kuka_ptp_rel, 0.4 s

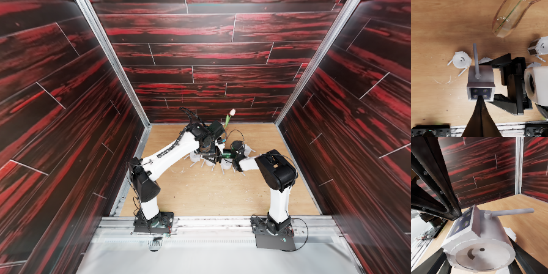R joints 28 118 53 65 -61 17, 330 45 160, 0 100 -1, 96 0 -27, 72. L joints -46 106 108 -77 -14 -44, 311 51 219, 36 0 -93, 1 -100 1, 0. Camera -58 26 795, 63 4 -78, 5 -100 -1

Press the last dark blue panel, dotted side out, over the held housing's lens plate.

R: GRIP(30.8)
L: PTP_REL {A1 0.19, A2 0.08, A3 -1.32, A4 1.43, A5 0.03, A6 0.18}
